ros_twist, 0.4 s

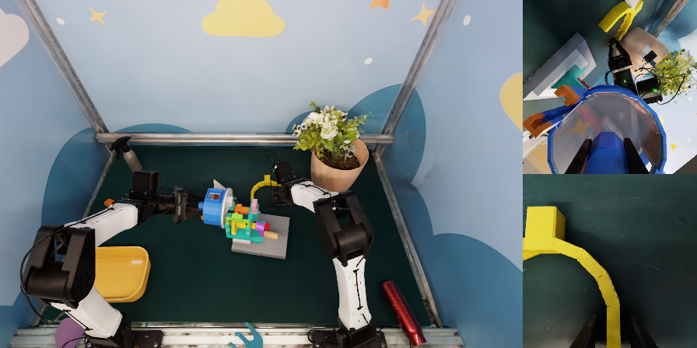R 488 -157 17, 50 1 -87, 2 -100 0, 32. L 364 118 150, 22 -91 -35, 69 -10 71, 30. Camera -117 -63 898, 63 0 -77, 0 -100 0

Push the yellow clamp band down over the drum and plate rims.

right_twist: {linear: {x: 0.000, y: 0.000, z: 0.000}, angular: {x: 0.00, y: 0.00, z: 0.00}}
right_gripper: {position: 0.000}
left_twist: {linear: {x: 0.000, y: 0.000, z: 0.000}, angular: {x: 0.00, y: 0.00, z: 0.00}}
left_gripper: {position: 0.000}
